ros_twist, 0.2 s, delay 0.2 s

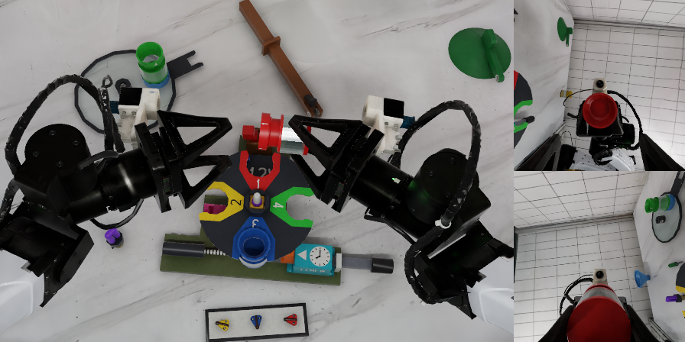R 301 -44 252, 59 81 -2, -11 5 -99, 46. L 287 50 259, 40 -91 -9, 12 -5 99, 72. Camera -10 16 853, 41 -1 -91, -1 -100 1

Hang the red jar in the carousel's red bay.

right_twist: {linear: {x: -0.002, y: 0.001, z: 0.000}, angular: {x: 0.00, y: 0.00, z: 0.00}}
right_gripper: {position: 0.000}
left_twist: {linear: {x: 0.024, y: -0.051, z: -0.010}, angular: {x: -0.03, y: 0.04, z: -0.03}}
left_gripper: {position: 0.072}
